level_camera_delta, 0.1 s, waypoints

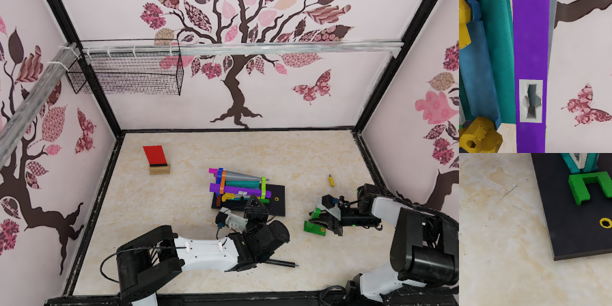R 285 816 388, -84 49 22, 25 -1 97, 20. L 71 735 403, -1 23 97, 9 -97 23, 28. Camera 894, 0 77 64, 100 0 0

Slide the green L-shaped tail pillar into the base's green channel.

R501490501499501499480 L500498503498504505499
